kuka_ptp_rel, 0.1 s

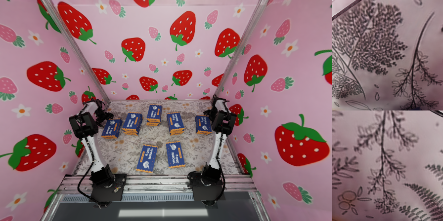R joints -18 146 126 -73 0 48, 452 -458 15, -4 2 -100, -92 -39 3, 95. L joints 21 141 120 -71 0 -39, 431 474 24, -4 -1 -100, 86 -50 -3, 94. Camera -73 -51 800, 64 -1 -77, -1 -100 0

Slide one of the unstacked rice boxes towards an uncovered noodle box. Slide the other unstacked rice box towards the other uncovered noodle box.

R: PTP_REL {A1 0.15, A2 -1.27, A3 -2.45, A4 0.24, A5 -0.17, A6 0.43}
R: GRIP(95.3)
L: PTP_REL {A1 -0.21, A2 -1.53, A3 -2.51, A4 0.59, A5 -0.05, A6 -0.39}
L: GRIP(95.1)
